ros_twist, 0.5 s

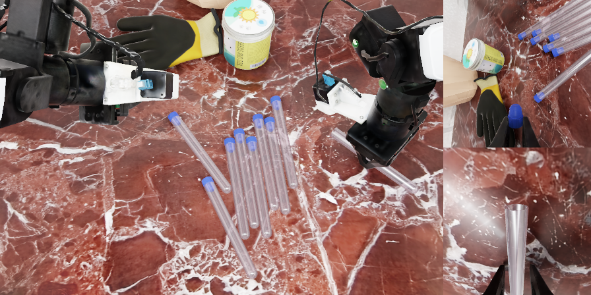R 272 -215 16, 1 0 -100, 73 -68 1, 26. L 329 110 110, 43 -64 -64, -81 4 -58, 14. Camera -121 11 708, 51 -1 -86, 0 -100 0

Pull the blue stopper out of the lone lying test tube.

right_twist: {linear: {x: 0.006, y: 0.011, z: 0.059}, angular: {x: 0.02, y: -0.02, z: -0.04}}
right_gripper: {position: 0.027}
left_twist: {linear: {x: -0.035, y: 0.091, z: -0.045}, angular: {x: 0.18, y: 0.64, z: 0.29}}
left_gripper: {position: 0.000}
